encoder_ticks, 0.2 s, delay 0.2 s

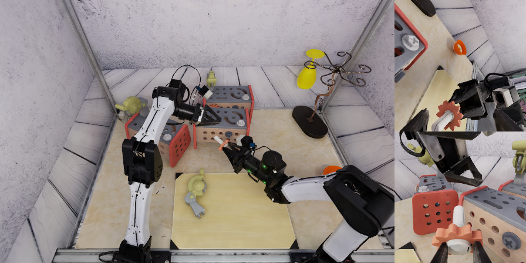R joints 37 99 36 60 -10 1, 356 -2 184, 69 72 -3, 72 -69 -3, 26. L joints -12 132 133 -76 71 15, 427 47 260, -12 -94 -31, -55 -20 81, 68. Camera -125 94 848, 65 2 -76, 1 -100 -2
2475,3169,2456,2735,1933,2064,26,1912,3554,3562,1180,2855,2219,68

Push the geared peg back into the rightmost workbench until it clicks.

2659,3364,2655,2601,2474,2198,10,1884,3554,3569,1392,2531,2295,0
